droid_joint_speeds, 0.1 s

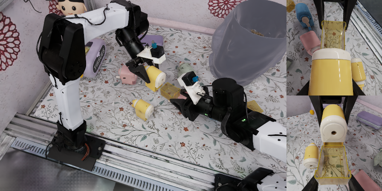R joints 46 66 31 6 -16 -7, 212 -18 155, 39 79 -47, 89 -45 -1, 47. L joints -18 110 93 -84 46 101, 268 91 167, -35 -64 -69, -90 44 5, 48. Camera -134 -5 695, 50 16 -85, 28 -96 -2

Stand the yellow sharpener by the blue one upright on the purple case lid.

[-0.01, 0.02, 0.00, 0.01, -0.01, 0.00, 0.64, 0.00, 0.01, 0.00, 0.00, -0.01, 0.00, 0.66]
